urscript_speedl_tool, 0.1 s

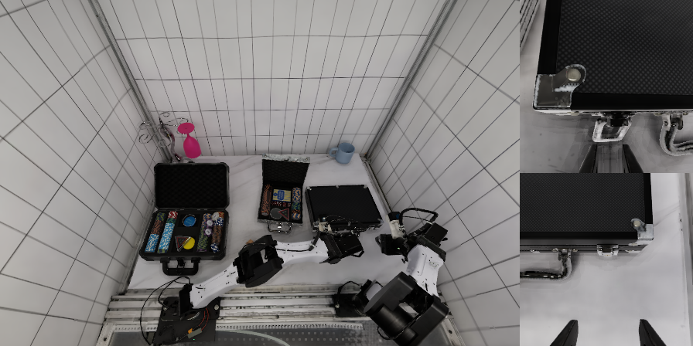R 478 801 329, -3 82 57, 100 1 4, 49. L 267 860 366, 16 74 66, 97 -23 2, 19. Camera 888, -1 77 64, 100 1 0

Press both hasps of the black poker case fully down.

speedl(in_tool([0.000, 0.000, 0.000, 0.00, 0.00, 0.00]), a=5) # right
rq_move(119) # right
speedl(in_tool([0.020, -0.003, 0.019, 0.00, 0.00, 0.00]), a=5) # left
rq_move(205) # left
